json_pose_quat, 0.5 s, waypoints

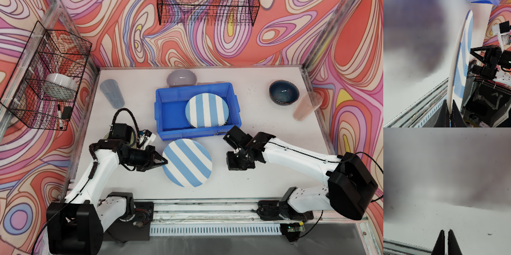R 163 -113 56, 4 18 -98, 3 -98 -18, 3. L 160 156 124, 4 -81 -59, 8 -58 81, 4. Camera -113 47 896, 48 1 -88, -1 -100 -1
{"right": {"position": [0.163, -0.113, 0.056], "rotation": [0.089, -0.996, -0.014, -0.022], "gripper": 0.003}, "left": {"position": [0.160, 0.156, 0.124], "rotation": [0.454, 0.890, 0.046, -0.002], "gripper": 0.004}}

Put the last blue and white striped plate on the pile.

{"right": {"position": [0.152, -0.133, 0.065], "rotation": [0.091, -0.996, -0.019, -0.012], "gripper": 0.002}, "left": {"position": [0.162, 0.147, 0.158], "rotation": [0.507, 0.862, 0.031, 0.008], "gripper": 0.000}}
